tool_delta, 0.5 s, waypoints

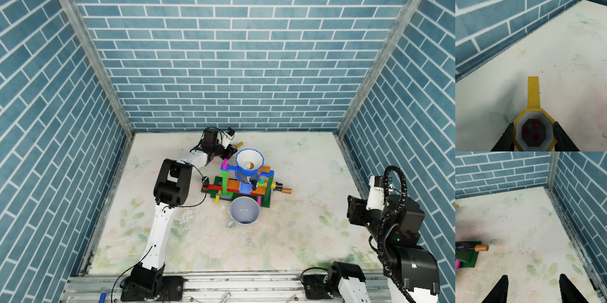R 401 612 317, 16 52 84, 98 0 -19, 52. L 31 850 721, 66 52 54, 66 -5 -75, 40. Camera 903, 1 77 64, 100 -1 0

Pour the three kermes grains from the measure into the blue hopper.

R500500500500500500501 L616552419476502519486
